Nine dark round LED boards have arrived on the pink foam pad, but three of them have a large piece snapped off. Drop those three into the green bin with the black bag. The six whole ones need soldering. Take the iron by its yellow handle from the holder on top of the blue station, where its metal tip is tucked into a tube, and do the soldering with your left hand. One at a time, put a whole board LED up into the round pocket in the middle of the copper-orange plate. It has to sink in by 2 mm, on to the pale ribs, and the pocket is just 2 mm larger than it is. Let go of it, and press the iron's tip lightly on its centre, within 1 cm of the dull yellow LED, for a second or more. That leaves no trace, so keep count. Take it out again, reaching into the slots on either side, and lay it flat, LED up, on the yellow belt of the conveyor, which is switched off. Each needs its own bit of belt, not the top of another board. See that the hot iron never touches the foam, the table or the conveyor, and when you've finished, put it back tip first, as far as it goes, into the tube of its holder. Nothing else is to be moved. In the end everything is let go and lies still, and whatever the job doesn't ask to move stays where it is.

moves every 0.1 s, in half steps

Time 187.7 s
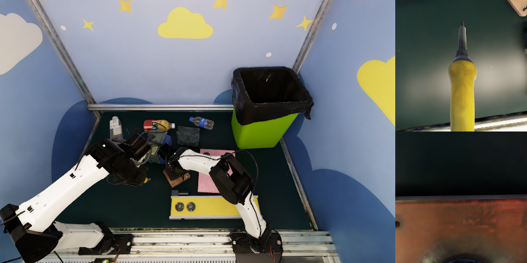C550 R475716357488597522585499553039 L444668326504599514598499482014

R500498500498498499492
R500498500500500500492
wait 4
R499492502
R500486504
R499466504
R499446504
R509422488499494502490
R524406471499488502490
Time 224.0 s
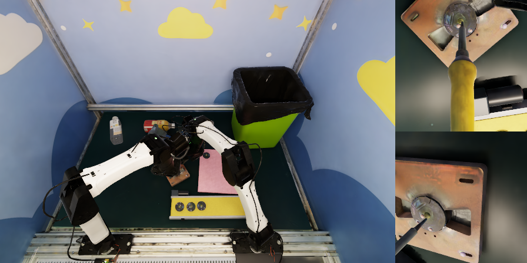C550 R488700366470593479579537549057 L472682342504599514599498483014

L499504497
L499504497
L496504499
L496504499
L499504497
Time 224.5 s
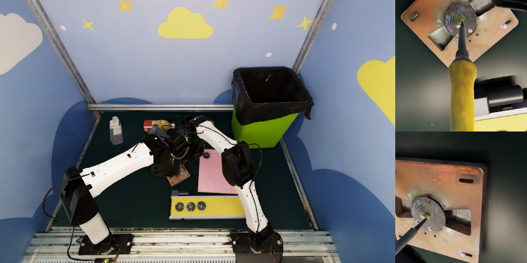C550 R488700366470593479579537549057 L472682342504599514599498483014

L499504497
L499504497
L498504499
L497484497
L497464497
L473448486
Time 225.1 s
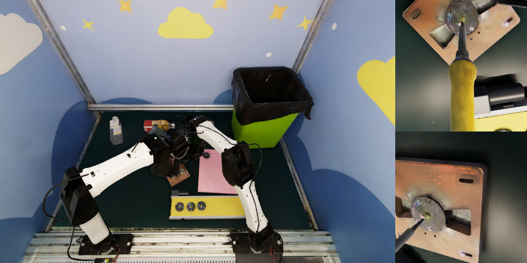C550 R488700366470593479579537549057 L471681341503599513599499483014

L453436478
L449442476
R495502496505500498505 L435444469
R489504494510500495505 L424456463
R488506491515502495500 L419466459
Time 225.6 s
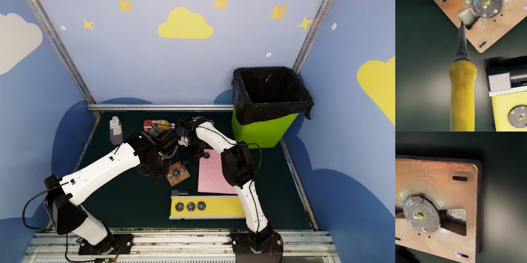C550 R489702365472594479580535548061 L462675338503599514599500483014

R474498490526502493500 L419466459
R462484492537502493500 L422466458
R461468500542504497500 L433472462
R456464504550506498500 L441474465
R455472506555508495500 L450478468
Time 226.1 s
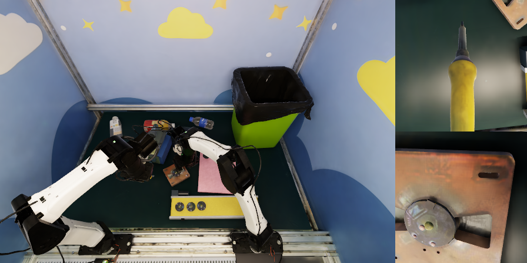C550 R484707359482598492583519553062 L447670331502599515599500484014

R465474512546508496500 L466482476
R462478516548508497500 L481484482
R468478522548510497500 L496488488
R476476523543510499500 L499490491
R479474526535508503500 L499490491
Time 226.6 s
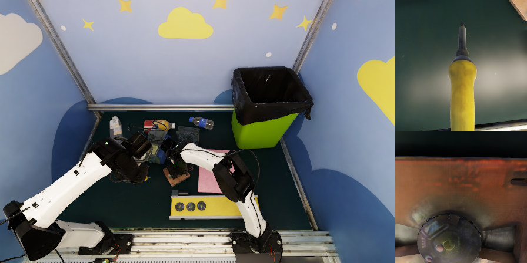C550 R480711356490599510584503555062 L443669329502599514599501483014

R479472526527506508500 L499490491
R482474525520506510500 L498490493
R483476521517504511500 L500490496
R483480517515502510500 L500492500
R484486513514502508500 L501494503
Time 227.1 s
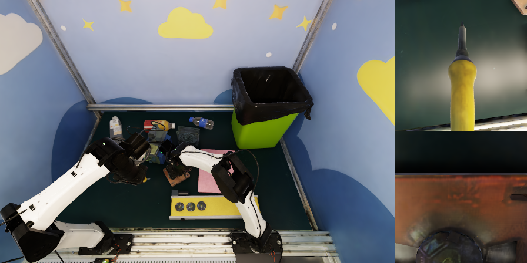C550 R478713357491598517585499553062 L443669328503599513598499482014

R482484513512502507500 L503496503
R482482513512502509500 L503496503
R484480513510502508500 L503494503
R487482512511500506500 L502494505
R489482511511500506500 L503496503
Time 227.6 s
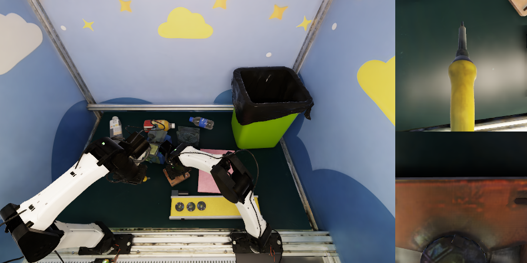C550 R477713357490598518585499553062 L443668328504599513598499483014

R489482511511500506500
R489482511509500505500
R490480509509500505500
R491480507507500505500
R493480506507500505500
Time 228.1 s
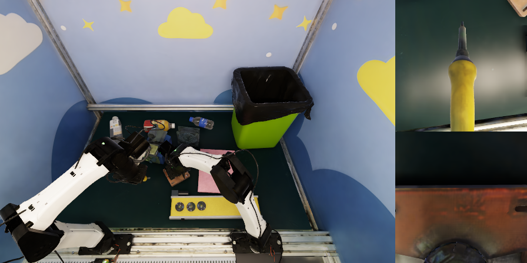C550 R477713358489597521585498553062 L443668328504599514598498483014

R496482505
R499486504
R500494500
hold
R503504499
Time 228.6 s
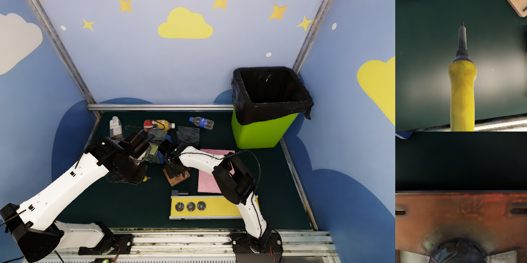C550 R476711359487597523585499553062 L443668328504599514598498483014

R503504499
R501504498
hold
R498510499
R496514499
R496520499
R494524498
R494528500
R494530500496500499500
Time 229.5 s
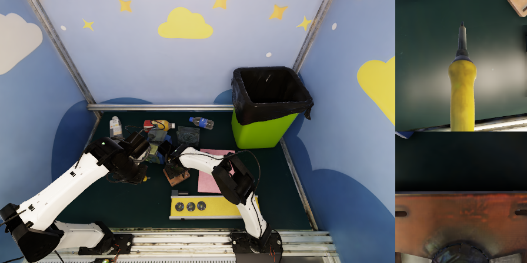C550 R475712359487596523585499553062 L443668328504599514598498483014

R496528499
R499528497
R499530497
R499528497
R499528497
R499526497
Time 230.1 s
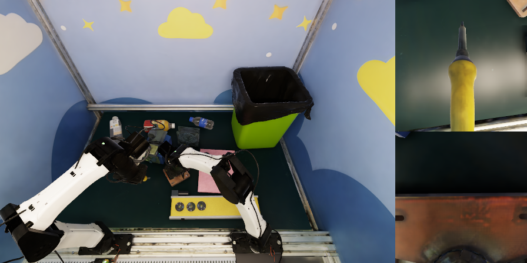C550 R475714359487597523585499553062 L443668328504599514598498483014

R498516499
R496504500
R496496500
R496496500
R496496500
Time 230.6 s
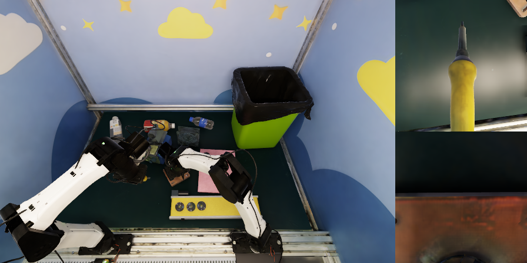C550 R475716358488597521585499553062 L443668328504599514598498483014

R497496501
R497496501
R497496503
R497496503
R497496501
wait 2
R500500500500500500469
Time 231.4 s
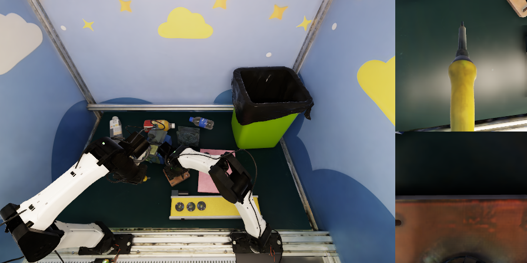C550 R475715359487597522585499553055 L443668328504599514598498483014

R500500500500500500469
R500500500500500500483
R500500500500500500492
R500500500500500500492
R500500500500500500492
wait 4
R505500498
R508500495
R508500495
R508500495
R509494493
R509488493
R509464493
R511442493
R529416475500494500490
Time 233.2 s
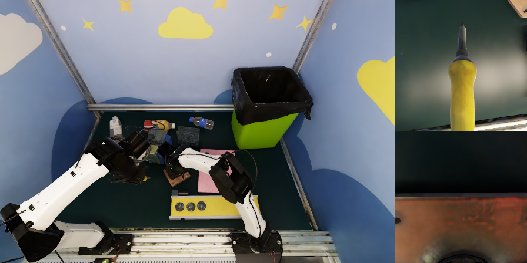C550 R476714358489597521585499553039 L443668328504599514598499483014

R542392458502488501490
R558406443503482503490
R572442429500476500490
R577484422498472495490
R553500445498478495490
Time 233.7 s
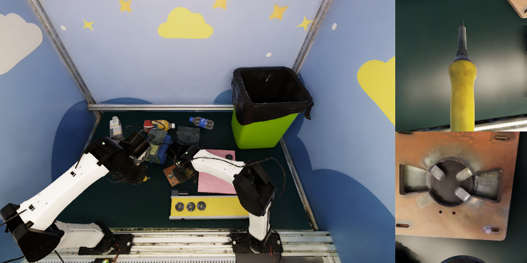C550 R487702347486597520580499560039 L443668328504599514598499483014

R544498451501476498490
R544488451503476503490
R558486437503472503490
R541484454503478503490
R538486457503476503490
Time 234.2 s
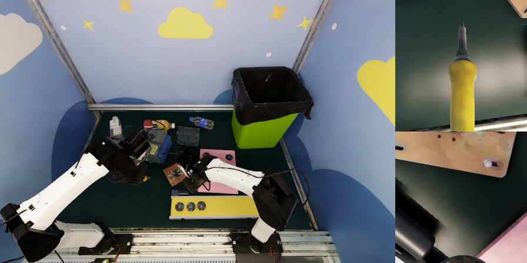C550 R497701338484597518573499568039 L443668328504599514598499483014

R543494450503476503490
R562498434500472500490
R544494451502478501490
R542492452502476501490
R549500444500476500490
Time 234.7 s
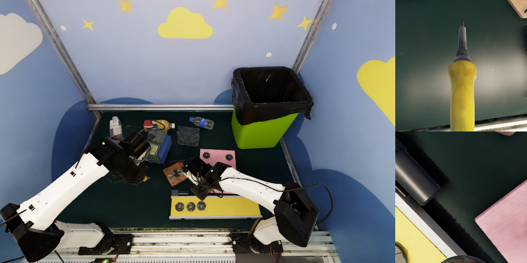C550 R505700328480596518564499577039 L443668328504599514598499483014

R566506429499472497490
R551500445499478497490
R541516454497480497490
R535534460495482496490
R537544458495482496490
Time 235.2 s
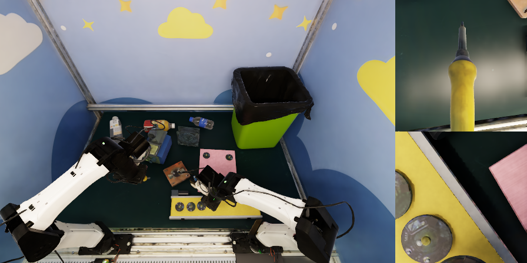C550 R514701320479597515556499583039 L443668328504599514598499483014

R527534468498484499490
R517522479501486503490
R507520488501490503490
R503522493501492503490
R502522494
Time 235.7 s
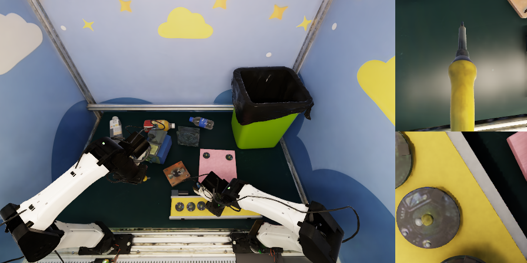C550 R518707316479597513552499586039 L443668328504599514598499483014

R501522496
R501522496
R501524496
R502520494
R502516494498496499515
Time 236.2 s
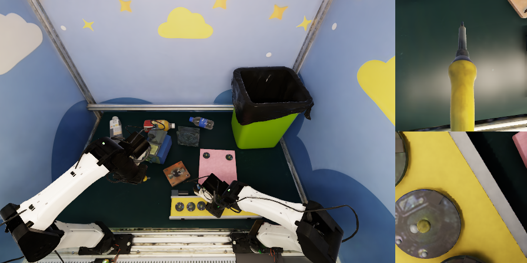C550 R518710316478596514551499586041 L443668328504599514598499483014

R501510496498496499515
R502510494498496499512
R505510493
R505510493
R505508493
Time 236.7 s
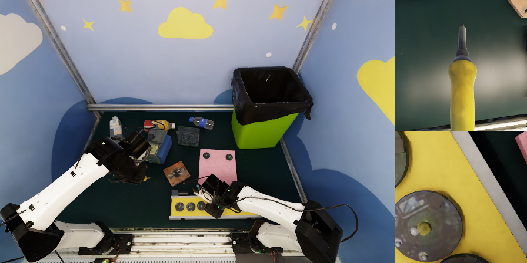C550 R518710316478596514551499586053 L443668328504599514598499483014

R504504495
hold
hold
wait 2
R500478500
R500456500
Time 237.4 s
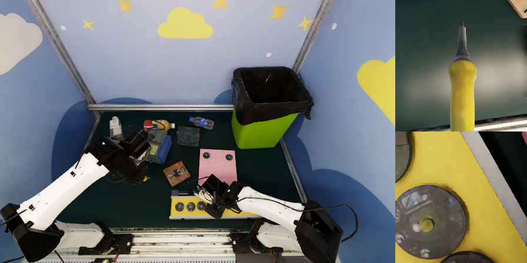C550 R518710315478597512549500587053 L443668328504599514598499483014

R508424518500506500500
R513398539502510501500
R526418561502518501500
R541452567501520498500
R548484565497520497500
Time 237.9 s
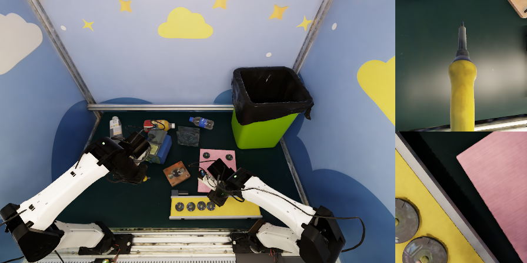C550 R522698325478596517559499581053 L443668328504599514598499483014

R544492570497518497500
R534484579500518500500
R528480583503516503500
R527480587505518504500
R528482590505518504500
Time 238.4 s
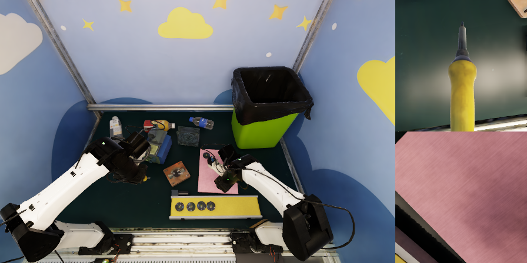C550 R531699339483597517571500570053 L443668328504599514598499483014

R527480592507518505500
R528480594507520505500
R528480594509520504500
R530480595507520503500
R532480596507522503500
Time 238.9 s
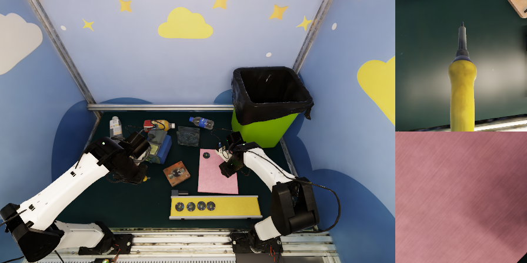C550 R538698356485597520581500559053 L443668328504599514598499483014

R533482598507522503500
R534482596507522503500
R531492587506524502500
R528500577506522502500
R525504565506522502500
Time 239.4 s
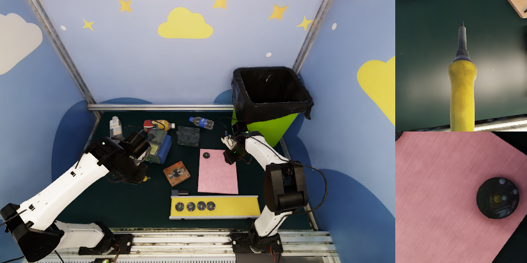C550 R544699371487597522587500549053 L443668328504599514598499483014

R521502557506520502500
R518496549506518502500
R512498541506512500500
R509502531506510500500
R507506526506508500500
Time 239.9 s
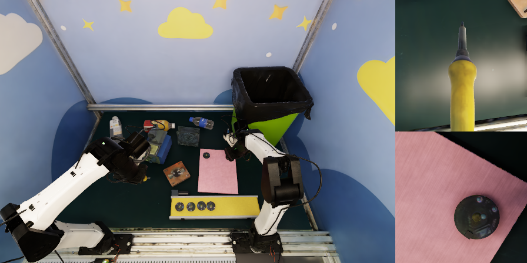C550 R546702376488596524590501544053 L443668328504599514598499483014

R509508523504508500500
R510512519504506500500
R509516516503506499500
R508518512500506500500
R507514509
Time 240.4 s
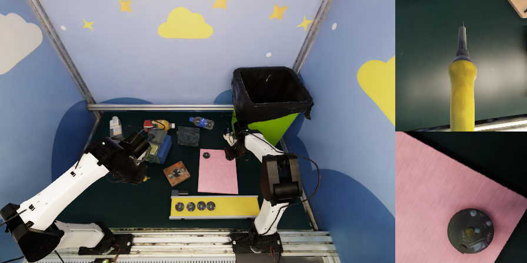C550 R546704379487596526590500543053 L443668328504599514598499483014

R509510505
R507506505
R507504505
R507504505
R507504505
R506504502
R503502503
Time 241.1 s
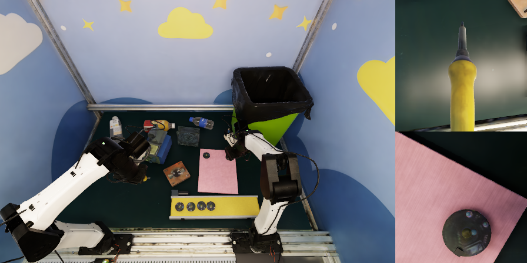C550 R547705379488596525591501542053 L443668328504599514598499483014

hold
hold
hold
hold
hold
R499510508504502500500
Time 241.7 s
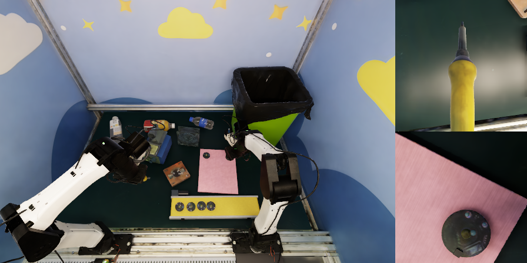C550 R547705379488596525591501541053 L443668328504599514598499483014

R496522516508504501500
R495536518508504501500
R495542513506504502500
R493538512506502502500
R493528512507502503500
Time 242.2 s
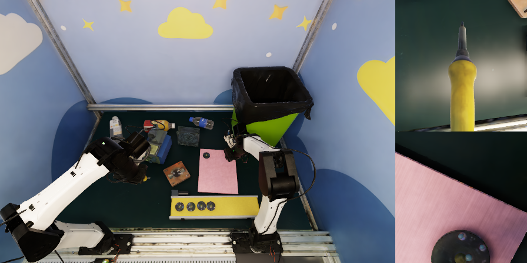C550 R547711381488595529592500538053 L443668328504599514598499483014

R494518511506502502500
R493516506
R495516502
R494522498
R497524497
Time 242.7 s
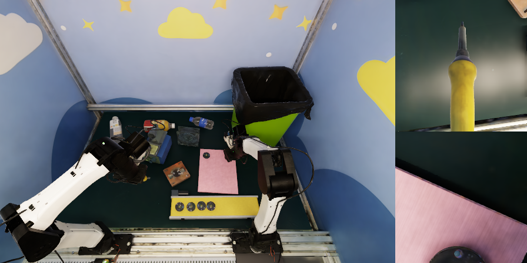C550 R547714383488594531593500537053 L443668328504599514598499483014

R495522496
R497514497
R495508496
R497506497
R495506496
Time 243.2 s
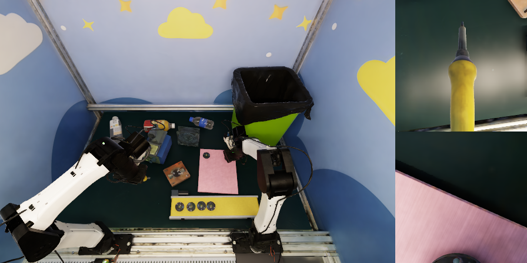C550 R547716383488594531593500537053 L443668328504599514598499483014

R496506494
R496506494
R498506495
R500504496
R500504496
R500504496500498500477
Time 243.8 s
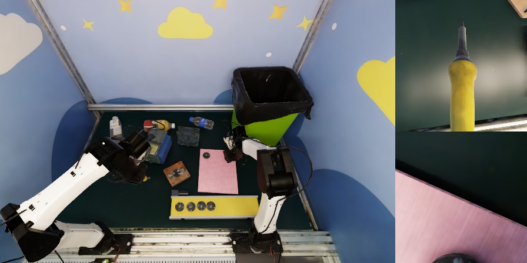C550 R547716383488594532593500537049 L443668328504599514598499483014

R500504496500498500477
R498504493498498499487
R498504493498498499492
R498504493498498499492
R498504493498498499492
R498504493
R498504493
R498504493
R498504493
R498504493
R498504493
R498504493
R498504493
R498480493
R497458492
R469436473494506498490
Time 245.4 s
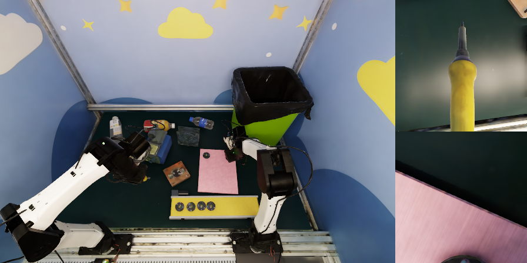C550 R547716383488594531593500537039 L443668328504599514598499483014

R442416455492514499490
R421416449493518497490
R420426452496522499490
R432446455494528498490
R461462468496526499490
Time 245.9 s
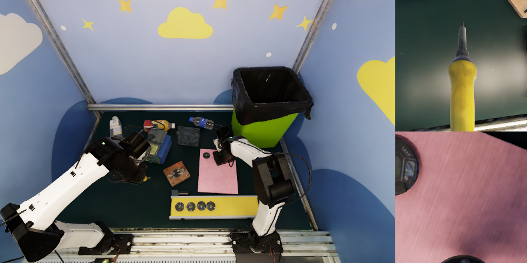C550 R531709372492597524595501531039 L443668328504599514598499483014

R459460472497526497490
R450456474499526497490
R435452469499528497490
R446458478501522498490
R448466478496516499490
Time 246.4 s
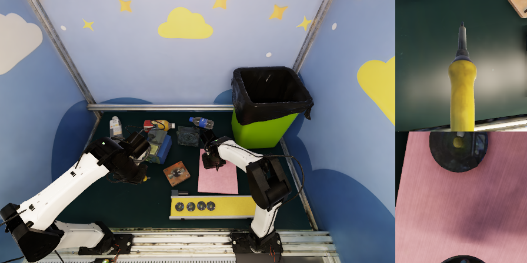C550 R519706365496598521598500520039 L443668328504599514598499483014

R446472479495512496490
R431476478493506495490
R444482479493502495490
R444486479491502496490
R442486482489502496490
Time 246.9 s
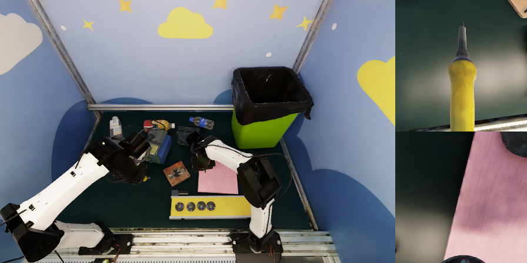C550 R507705361497598517598499520039 L443668328504599514598499483014

R427484483489500496490
R441484482491498496490
R441486475491498496490
R439486475489498496490
R426486476487498495490
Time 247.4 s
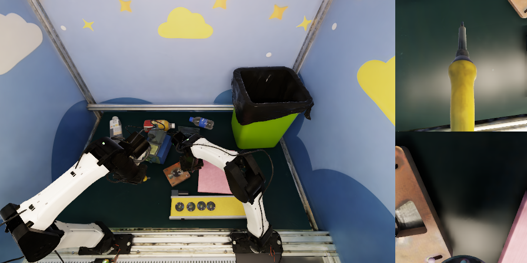C550 R492705359499599512598499521039 L443668328504599514598499483014

R442488478488498498490
R451496477488498498490
R462504481487500495490
R459506489489500496490
R463506490491498496490
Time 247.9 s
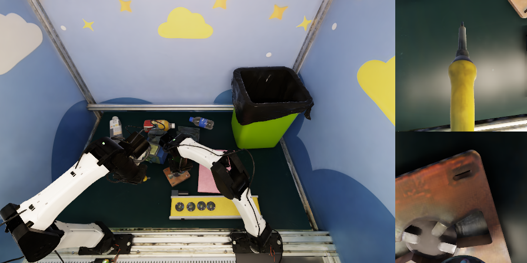C550 R481708357500600507597499523039 L443668328504599514598499483014

R468502483491496496490
R480492486493498497490
R490494492
R496498494
R496502499
